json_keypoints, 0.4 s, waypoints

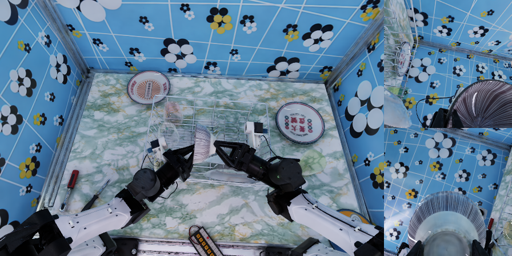R 270 -26 277, 41 90 15, 30 2 -95, 48. L 279 36 229, 74 -68 2, 13 17 98, 10. Camera 10 39 865, 47 1 -88, 5 -100 1
{"right": {"points": [220.6, -133.3, 259.1, 260.1, -26.5, 309.8, 280.4, -24.8, 245.2]}, "left": {"points": [190.4, 117.4, 226.1, 280.7, 38.9, 243.4, 277.0, 33.8, 214.6]}}

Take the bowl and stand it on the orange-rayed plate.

{"right": {"points": [219.8, -132.8, 258.0, 264.7, -25.2, 290.6, 273.5, -24.3, 260.3]}, "left": {"points": [189.1, 117.2, 222.0, 278.2, 36.9, 232.4, 275.6, 34.0, 212.8]}}
